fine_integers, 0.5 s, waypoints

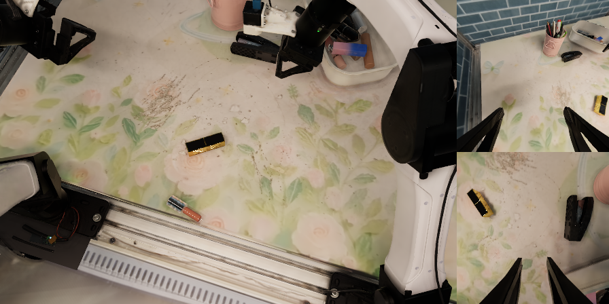R 359 -28 102, -11 34 -93, 99 6 -9, 39. L 268 336 187, 73 -27 -63, -34 -94 1, 92. Camera -94 -62 694, 39 12 -91, 30 -96 0
35900,-2818,10183,-19413,-20332,-2443,3914,26809,33613,18699,26607,-4629,12627,9178

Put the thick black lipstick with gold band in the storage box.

20127,6868,7170,-12343,-24280,-2730,4376,26789,33587,18684,26601,-4618,12604,9161
